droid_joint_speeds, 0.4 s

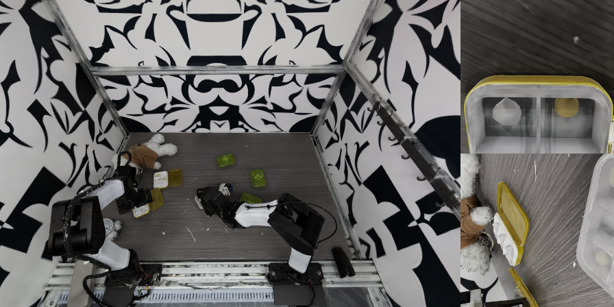R joints 57 102 48 20 11 101, 286 67 93, 61 57 -54, -44 -33 -84, 51. L joints 10 91 49 -38 -4 -17, 274 360 25, 11 9 -99, 46 -89 -3, 89. Camera -117 -53 893, 62 -1 -78, -1 -100 0

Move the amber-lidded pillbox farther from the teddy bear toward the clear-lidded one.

[0.00, 0.00, 0.00, 0.00, 0.00, 0.00, 0.42, 0.00, 0.00, -0.01, 0.02, 0.00, 0.00, 0.10]
